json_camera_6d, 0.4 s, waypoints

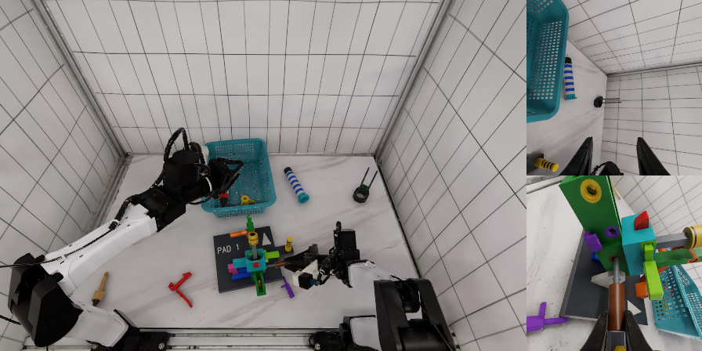R 76 266 821, -93 8 36, -13 -98 -11, 15. L -72 -17 755, 66 -33 68, 38 -64 -67, 38. Camera 886, 0 -65 -76
{"right": {"position": [0.076, 0.266, 0.821], "rotation": [-0.347, 0.150, -0.926, -0.133, -0.985, -0.110], "gripper": 0.015}, "left": {"position": [-0.072, -0.017, 0.755], "rotation": [-0.653, -0.698, 0.296, 0.378, -0.638, -0.671], "gripper": 0.038}}

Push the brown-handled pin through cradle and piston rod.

{"right": {"position": [0.077, 0.269, 0.823], "rotation": [-0.360, 0.130, -0.924, -0.127, -0.988, -0.090], "gripper": 0.000}, "left": {"position": [-0.072, -0.017, 0.755], "rotation": [-0.653, -0.696, 0.297, 0.377, -0.640, -0.670], "gripper": 0.038}}
